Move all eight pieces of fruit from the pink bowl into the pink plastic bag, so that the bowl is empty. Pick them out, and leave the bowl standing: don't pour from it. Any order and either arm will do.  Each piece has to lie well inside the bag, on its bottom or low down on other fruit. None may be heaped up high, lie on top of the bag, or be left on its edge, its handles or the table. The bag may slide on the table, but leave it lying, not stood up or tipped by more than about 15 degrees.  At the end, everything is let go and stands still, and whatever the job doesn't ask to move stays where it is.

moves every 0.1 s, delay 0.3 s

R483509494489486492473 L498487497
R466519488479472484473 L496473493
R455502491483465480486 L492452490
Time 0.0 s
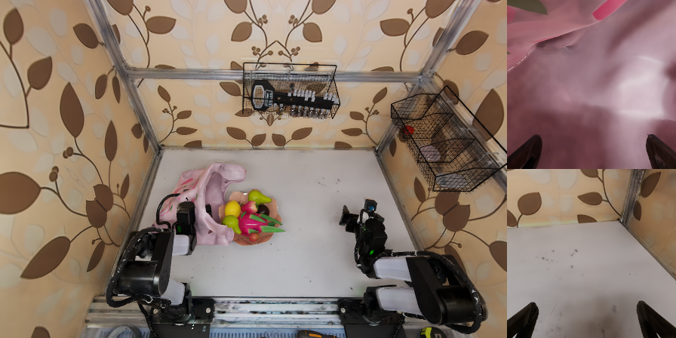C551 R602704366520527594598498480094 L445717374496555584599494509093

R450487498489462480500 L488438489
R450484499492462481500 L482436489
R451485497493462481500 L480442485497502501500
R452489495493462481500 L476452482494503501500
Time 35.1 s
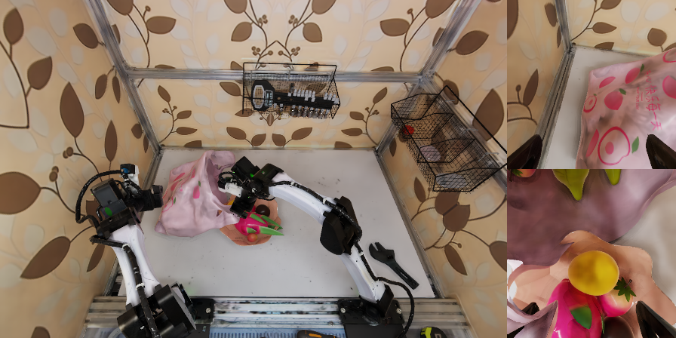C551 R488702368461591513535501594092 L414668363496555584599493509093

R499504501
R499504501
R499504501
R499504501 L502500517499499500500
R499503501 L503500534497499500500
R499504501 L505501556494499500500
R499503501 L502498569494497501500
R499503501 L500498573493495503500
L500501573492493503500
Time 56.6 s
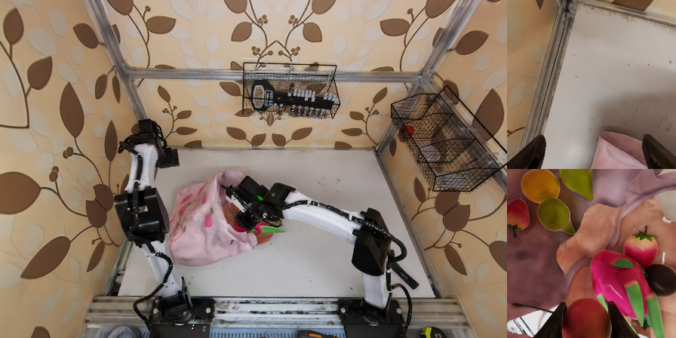C551 R491694348460589520560509580037 L414686404489589544597500524086

R444502484513461507500
R444506481513461507500
R445513480513461507500
R446517479513460507500
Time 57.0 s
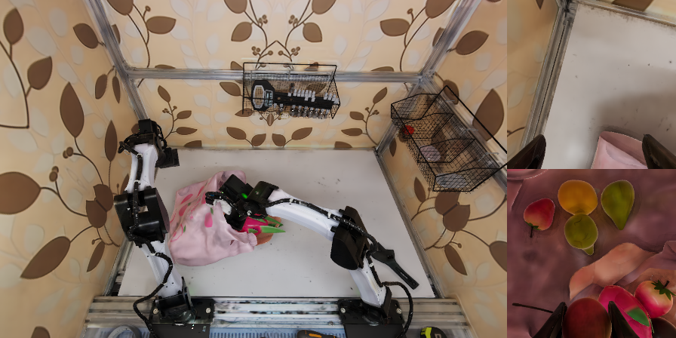C551 R477697348454588512528501596037 L414686404489589544597500524086

R450523481512464508500
R453526483511467508500
R459526490508480509500
R461521496506491510500
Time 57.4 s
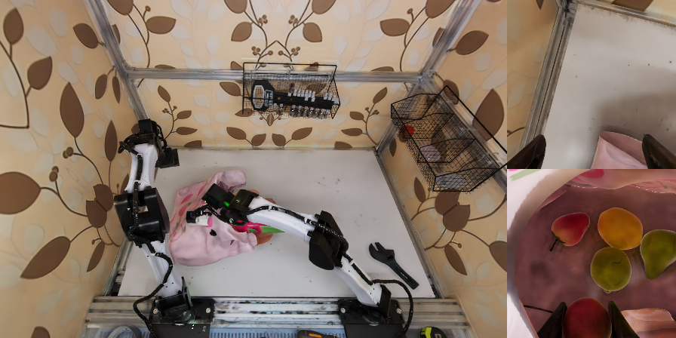C551 R461706342449586502491492599037 L414686404489589544597500524086

R474518495503497507500
R480513494501499505500
R485502496501500505500
R487494499502500505500
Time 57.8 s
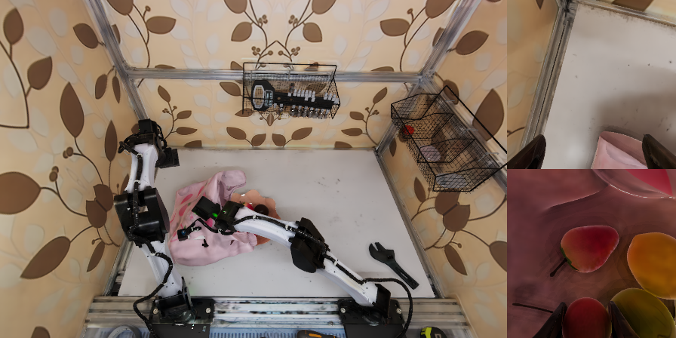C551 R453720339449586496472488595037 L414686404489589544597500524086

R488489502502501506500
R488487503502501506500
R488487503502501506500
R489488502502501506500
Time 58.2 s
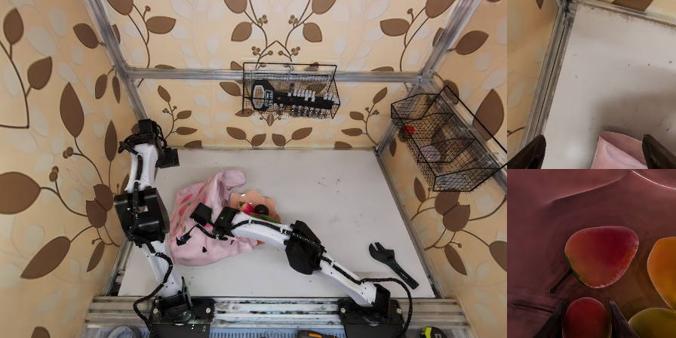C551 R451726336450586495470488595037 L414686404489589544597500524086

R490489502502501506500
R492491501501501504500
R496493500
R500495500
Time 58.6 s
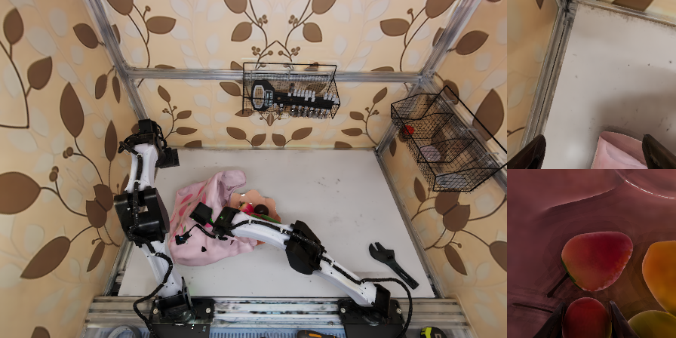C551 R449725337447585496471487595037 L414686404489589544597500524086

R500496501
R500496501
R500496501
R500496501
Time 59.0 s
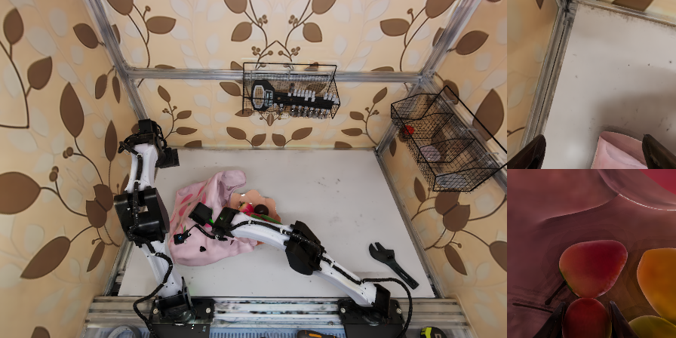C551 R448724337445584496472486595037 L414686404489589544597500524086

R500496501
R500496501
R500496500
R500496500
R500497500
R501497500
R501498500
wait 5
R501499500500500500516
R501499500500500500516
R501499500500500500510
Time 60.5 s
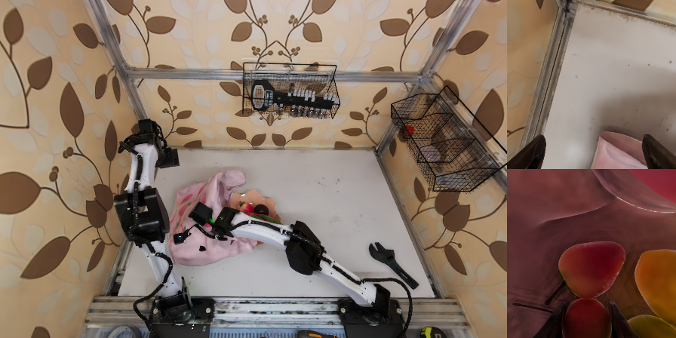C551 R447724337445583496472485595037 L414686404489589544597500524086

hold
R509491503500500498500
R517482506500501496500
R531466516502507494500
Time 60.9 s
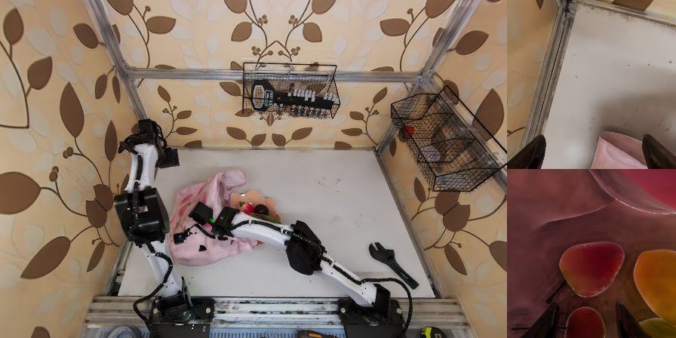C551 R448723337445583497472485595052 L414686404489589544597500524086

R542455527505513494500
R554456538507519492500
R560462543508522492500
R565476543509526490536
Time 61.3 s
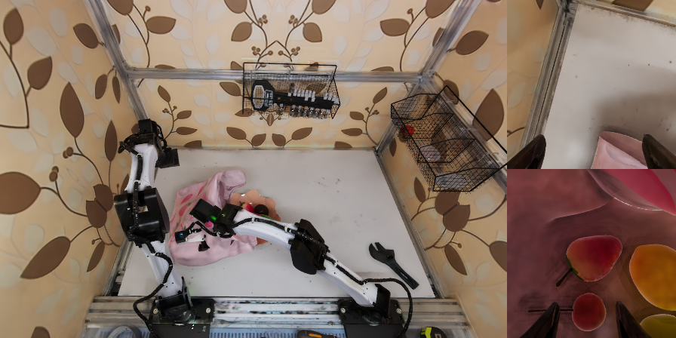C551 R452717337448585498473486595052 L414686404489589544597500524086

R569489541510530487536
R570500535511534486519
R570505530512537486500
R561511517511534488500
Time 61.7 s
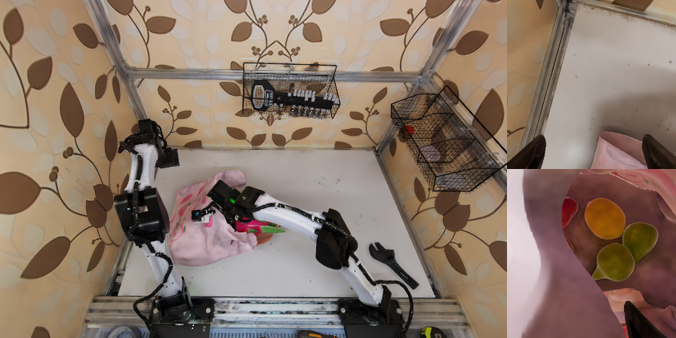C551 R471701349454587515493479598078 L414686404489589544597500524086

R548513508511532491500
R531515498508520493500
R520516491504511494500
R507512492502504497500
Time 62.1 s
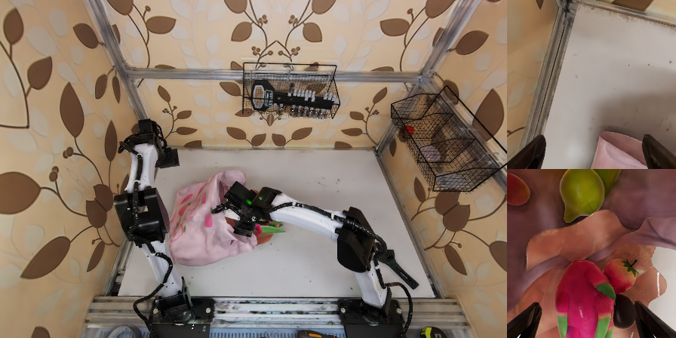C551 R492702354475591534519470594088 L414686404489589544597500524086

R502507498502503498500
R499502504503502499500
R499502505503502499500
R499502504503502499500
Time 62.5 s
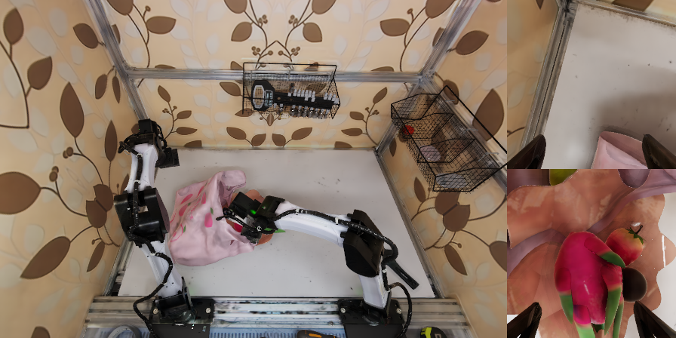C551 R500706351485591538527467590088 L414686404489589544597500524086

R499502504
R499503503
R499503502
R499503501
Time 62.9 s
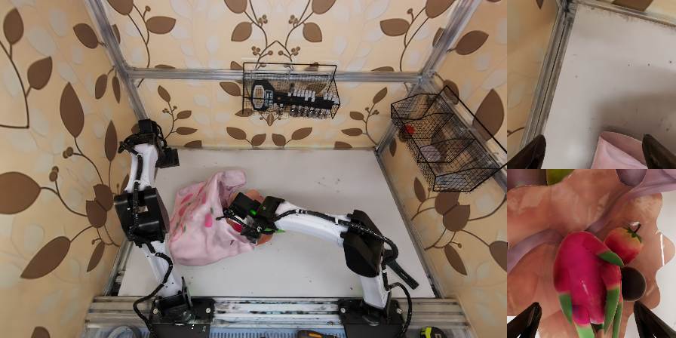C551 R500706351485591540529466589088 L414686404489589544597500524086

R499504501
R499504500
R499504500
R499504500
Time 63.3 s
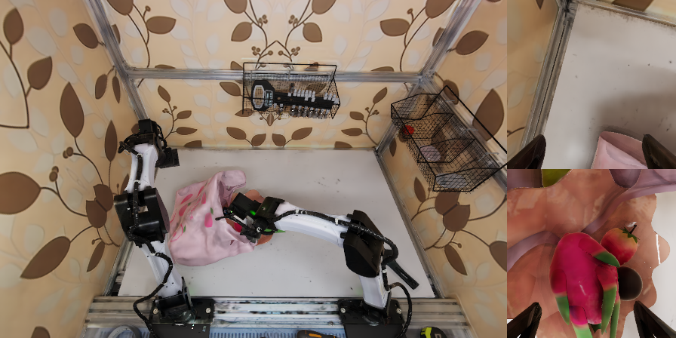C551 R500705352486590542530464588088 L414686404489589544597500524086

R499504500
R499504500
R499503500
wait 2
R499498500
hold
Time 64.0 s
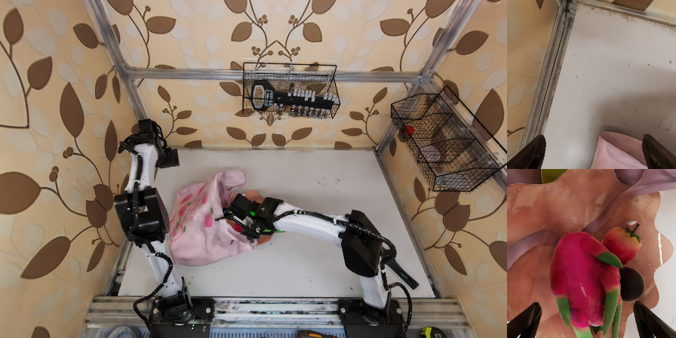C551 R500707351487590541529464589088 L414686404489589544597500524086

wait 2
R487504505500487509500
R474508509502475518500
R481520508499474517500
R492521508498478513500
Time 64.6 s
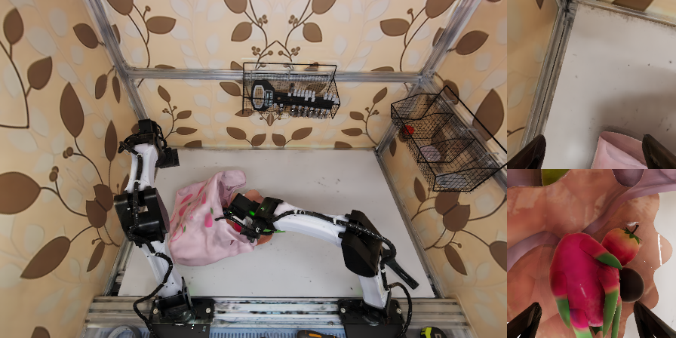C551 R499706352485590542529464589088 L414686404489589544597500524086

R494511510499486510500
R497511505498492506500
R499511502498496502500
R503515500497498499500
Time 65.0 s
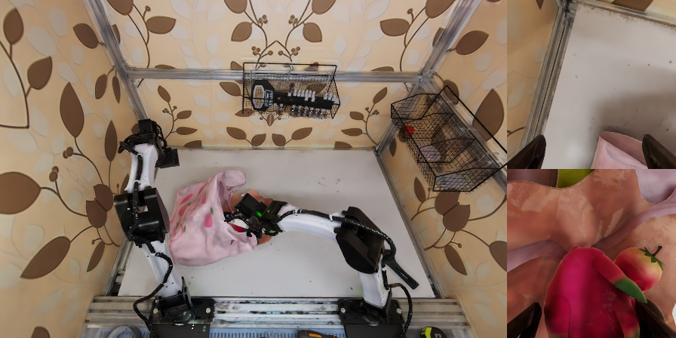C551 R497716355470589536517468593088 L414686404489589544597500524086

R506516499497499498500
R506513499497499498500
R505508499
R505507498
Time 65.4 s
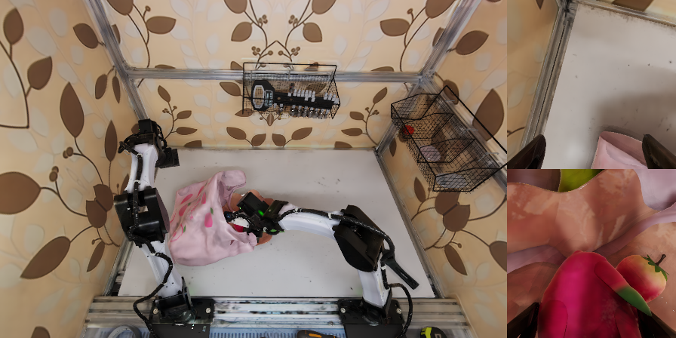C551 R496718356467588534515469594088 L414686404489589544597500524086

R505507498498498499495
R505507499498498499495
R505507498498499499492
R505507498498499499492
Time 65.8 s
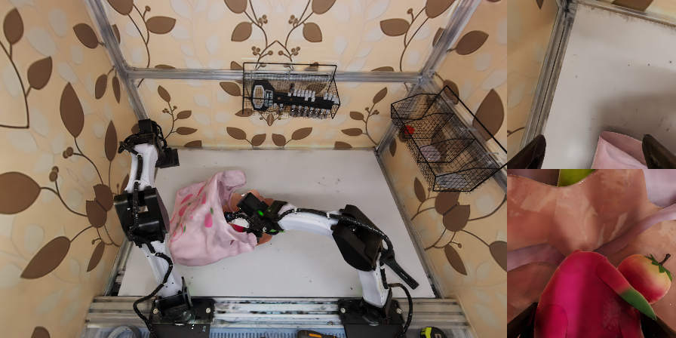C551 R496718356467588534515469594087 L414686404489589544597500524086

R504507498499499499492
R504506498499500499492
R504505498499500498492
R504505498499500498495
